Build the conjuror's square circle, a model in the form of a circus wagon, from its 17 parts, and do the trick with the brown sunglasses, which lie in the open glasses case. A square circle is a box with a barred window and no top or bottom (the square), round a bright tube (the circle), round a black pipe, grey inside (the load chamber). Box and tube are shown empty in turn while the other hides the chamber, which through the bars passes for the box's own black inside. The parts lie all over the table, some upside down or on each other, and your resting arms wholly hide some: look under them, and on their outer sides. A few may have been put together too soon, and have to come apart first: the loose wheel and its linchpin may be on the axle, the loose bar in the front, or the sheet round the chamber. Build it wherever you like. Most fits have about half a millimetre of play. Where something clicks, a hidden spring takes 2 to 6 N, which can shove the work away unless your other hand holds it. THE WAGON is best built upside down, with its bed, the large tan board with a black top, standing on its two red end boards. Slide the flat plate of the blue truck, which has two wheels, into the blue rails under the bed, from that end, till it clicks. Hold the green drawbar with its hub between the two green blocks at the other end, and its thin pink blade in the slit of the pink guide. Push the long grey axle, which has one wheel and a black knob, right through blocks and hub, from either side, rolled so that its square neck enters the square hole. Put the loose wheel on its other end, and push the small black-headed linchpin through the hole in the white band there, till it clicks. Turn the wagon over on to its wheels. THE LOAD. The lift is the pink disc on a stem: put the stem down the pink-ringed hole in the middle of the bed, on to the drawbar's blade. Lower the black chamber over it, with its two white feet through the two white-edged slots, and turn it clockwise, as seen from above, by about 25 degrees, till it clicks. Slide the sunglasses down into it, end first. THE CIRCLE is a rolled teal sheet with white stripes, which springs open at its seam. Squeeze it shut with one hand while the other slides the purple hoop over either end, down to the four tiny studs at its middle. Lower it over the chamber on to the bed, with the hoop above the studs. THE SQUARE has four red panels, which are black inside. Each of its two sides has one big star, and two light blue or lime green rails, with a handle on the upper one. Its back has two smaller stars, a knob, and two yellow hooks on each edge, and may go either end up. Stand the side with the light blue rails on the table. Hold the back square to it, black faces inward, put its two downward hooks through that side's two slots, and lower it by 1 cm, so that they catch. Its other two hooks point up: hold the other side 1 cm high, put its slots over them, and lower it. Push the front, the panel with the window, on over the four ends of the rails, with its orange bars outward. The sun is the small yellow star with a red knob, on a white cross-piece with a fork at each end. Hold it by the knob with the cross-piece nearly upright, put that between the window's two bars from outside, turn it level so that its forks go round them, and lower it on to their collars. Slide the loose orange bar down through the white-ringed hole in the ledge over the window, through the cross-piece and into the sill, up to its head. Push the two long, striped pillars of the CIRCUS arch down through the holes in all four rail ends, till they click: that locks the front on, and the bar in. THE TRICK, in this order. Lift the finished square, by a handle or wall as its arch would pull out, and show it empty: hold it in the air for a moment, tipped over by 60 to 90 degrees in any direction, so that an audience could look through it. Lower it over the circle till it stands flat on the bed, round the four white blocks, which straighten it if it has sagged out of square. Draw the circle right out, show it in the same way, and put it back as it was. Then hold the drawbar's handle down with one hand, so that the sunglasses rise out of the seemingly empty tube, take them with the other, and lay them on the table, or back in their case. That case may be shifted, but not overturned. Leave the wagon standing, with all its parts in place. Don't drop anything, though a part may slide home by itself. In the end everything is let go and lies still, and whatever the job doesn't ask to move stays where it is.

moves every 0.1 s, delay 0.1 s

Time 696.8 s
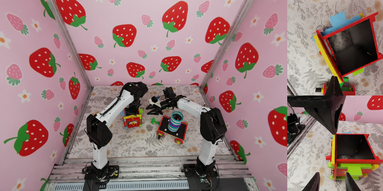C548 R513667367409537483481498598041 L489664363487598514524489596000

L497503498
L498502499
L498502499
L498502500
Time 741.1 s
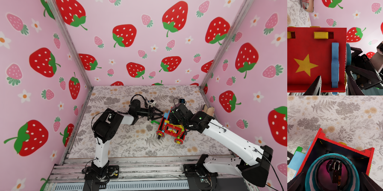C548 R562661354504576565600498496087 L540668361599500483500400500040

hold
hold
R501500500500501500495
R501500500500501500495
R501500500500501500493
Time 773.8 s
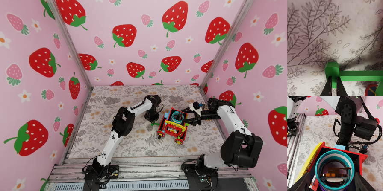C548 R567655351408537516516497599070 L528709368517598489586480453008

R496502504
R498501504
R498501503
R497501502
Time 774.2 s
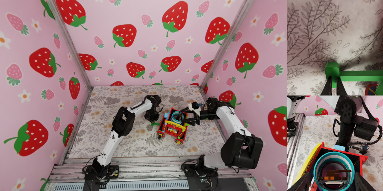C548 R566655352409537517517497599070 L528709368517598489586480453008

R497501502
R498501501
hold
hold
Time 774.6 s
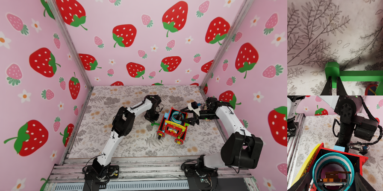C548 R566655352409537517517497599070 L528709368517598489586480453008

hold
R500500500500499500495
R500500500500499500495
R500500500500499500490
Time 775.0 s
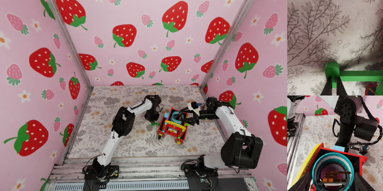C548 R566655352409537517517497599066 L528709368517598489586480453008

R500500500500499500490
R500500500500500500490
R500500501500500500490
R500500501500500500490
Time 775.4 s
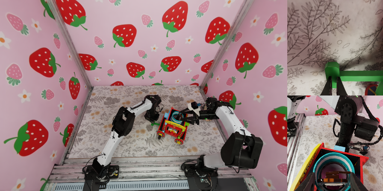C548 R566656352409537516516497599053 L528709368517598489586480453008

R500500501500500500490
R500500501500500500490
R500499501500500500490
R500499500500500500490
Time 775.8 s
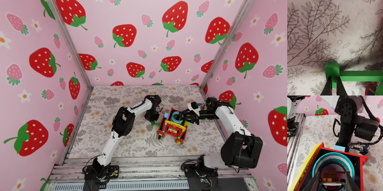C548 R566656352409537516516497599039 L528709368517598489586480453008

R500499500500500500490
R500499500500500500495
R500499500500500500495
R499495500500500499495
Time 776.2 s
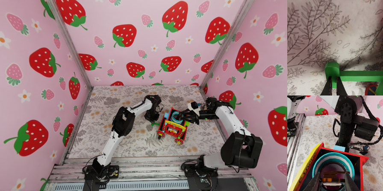C548 R566656352409537516516497599038 L528709368517598489586480453008

R498491500500501497505
R496484501499503494500
R494478500498507492500
R493472501498509490500
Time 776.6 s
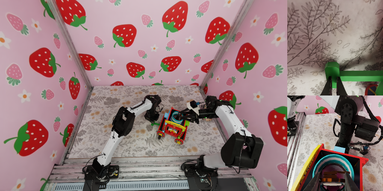C548 R564654352410541516516498599038 L528709368517598489586480453008

R494471502498511489500
R497470505497514491500
R499471506496517494500
R501468506497520497500
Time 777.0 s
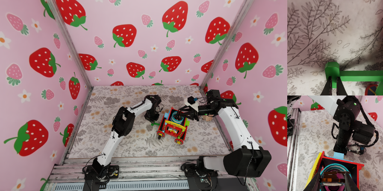C548 R562644351417551523525497597038 L528709368517598489586480453008

R502464505499522499500
R502461505500522500500
R502459505500522501500
R503459507500523502500
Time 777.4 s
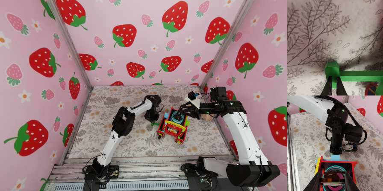C548 R561633351424554536541497591038 L528709368517598489586480453008

R504460508500523502500
R504459508501523502500
R505457509503524502500
R506469508503519502500
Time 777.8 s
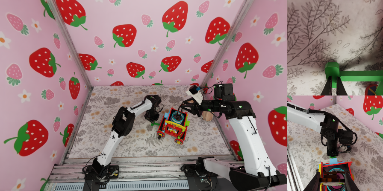C548 R560623351431555548557499582038 L528709368517598489586480453008

R507481508503514502500
R508489508503509502500
R505491508504506502500
R503490506505504502500
